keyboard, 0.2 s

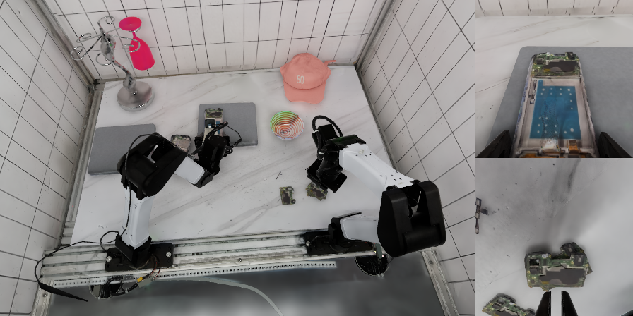R 258 850 356, 1 100 0, 74 -1 -67, 7. L -102 872 567, -3 39 92, 100 1 3, 73. Camera 901, -1 88 48, 100 1 0

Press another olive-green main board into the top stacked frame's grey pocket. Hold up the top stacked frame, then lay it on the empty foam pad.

R> x1 L> x41
